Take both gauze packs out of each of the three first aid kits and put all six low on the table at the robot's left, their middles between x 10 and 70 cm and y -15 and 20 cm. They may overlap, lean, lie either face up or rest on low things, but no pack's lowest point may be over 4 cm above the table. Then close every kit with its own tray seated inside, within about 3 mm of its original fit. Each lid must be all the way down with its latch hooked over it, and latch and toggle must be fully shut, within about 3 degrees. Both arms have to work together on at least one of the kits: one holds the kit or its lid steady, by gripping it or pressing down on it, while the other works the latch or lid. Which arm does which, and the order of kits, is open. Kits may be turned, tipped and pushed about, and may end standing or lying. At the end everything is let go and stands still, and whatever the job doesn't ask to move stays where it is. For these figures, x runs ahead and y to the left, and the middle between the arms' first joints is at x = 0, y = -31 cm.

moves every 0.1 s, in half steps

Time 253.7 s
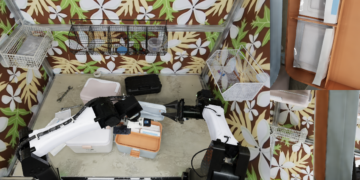C551 R531660347407527523482520404040 L491666332519593532491534406045

R500490494487500513500 L505514486484544503500
R499490492489500513500 L508514481484524499500
R499488490491500511500 L508512479484514497500
R499488490491500511500 L508512479484508497500
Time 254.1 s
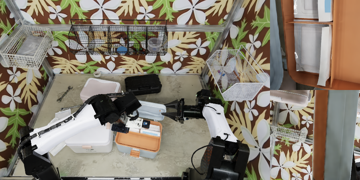C551 R531660348406527522483519403040 L491666333520594529480533408045

R499488490491502511500 L508512479484508497500
R499490490489502511500 L508512479484506497500
R499492492491502509500 L508512481484506497500
R499496492491500507500 L505510482486506497500
